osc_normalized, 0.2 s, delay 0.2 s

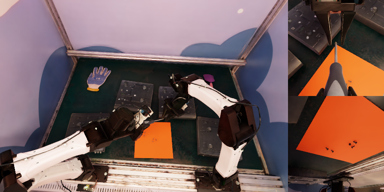R 263 -57 121, -33 44 -83, -81 -59 1, 23. L 192 42 194, 48 -66 -58, -81 -59 1, 26. Camera -92 43 851, 55 2 -84, 6 -100 2

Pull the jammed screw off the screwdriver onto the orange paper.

[0.000, 0.000, 0.000, 0.000, 0.000, 0.000, 0.51, 0.000, 0.000, -0.007, -0.001, -0.004, 0.001, 1.00]
